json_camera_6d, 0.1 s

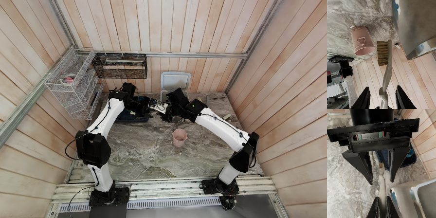R -26 20 734, -63 10 77, 28 -89 35, 9. L -69 27 775, 76 33 56, 17 -93 33, 38. Camera 865, 3 -62 -79
{"right": {"position": [-0.026, 0.020, 0.734], "rotation": [-0.723, -0.438, -0.534, 0.282, -0.893, 0.351], "gripper": 0.009}, "left": {"position": [-0.069, 0.027, 0.775], "rotation": [-0.630, 0.154, 0.761, 0.169, -0.930, 0.328], "gripper": 0.038}}

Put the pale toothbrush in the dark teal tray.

{"right": {"position": [-0.026, 0.020, 0.734], "rotation": [-0.724, -0.438, -0.533, 0.282, -0.893, 0.351], "gripper": 0.000}, "left": {"position": [-0.069, 0.027, 0.775], "rotation": [-0.630, 0.155, 0.761, 0.169, -0.929, 0.329], "gripper": 0.033}}
